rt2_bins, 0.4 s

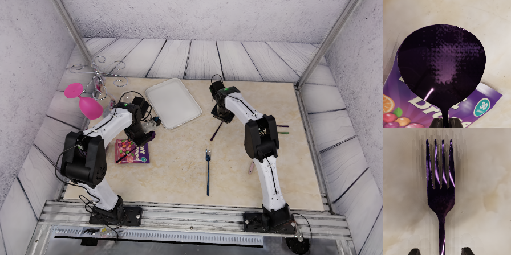R 474 -135 36, 20 -11 -97, -48 -88 1, 33. L 299 242 79, -1 1 -100, -69 -73 0, 4. Camera -114 -2 927, 51 2 -86, 5 -100 0

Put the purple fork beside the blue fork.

0 128 128 121 128 128 128 166 128 128 128 128 128 128 255
